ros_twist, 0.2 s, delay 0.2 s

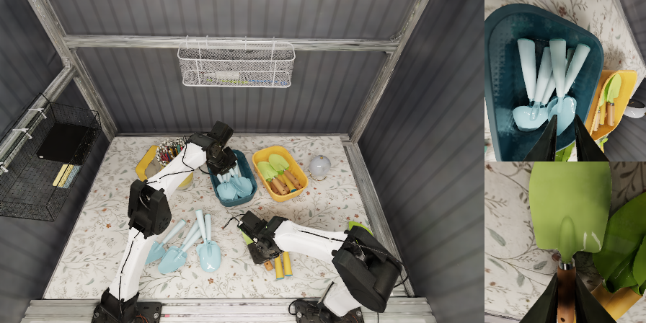R 177 -116 17, 11 3 -99, 37 -93 1, 22. L 480 1 105, 29 -32 -90, 43 -80 42, 26. Camera -106 -40 893, 62 -1 -79, -1 -100 0

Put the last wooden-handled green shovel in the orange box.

right_twist: {linear: {x: 0.126, y: -0.001, z: 0.211}, angular: {x: 0.19, y: -0.14, z: 0.15}}
right_gripper: {position: 0.000}
left_twist: {linear: {x: -0.260, y: 0.058, z: 0.013}, angular: {x: 0.44, y: 0.06, z: -0.26}}
left_gripper: {position: 0.026}
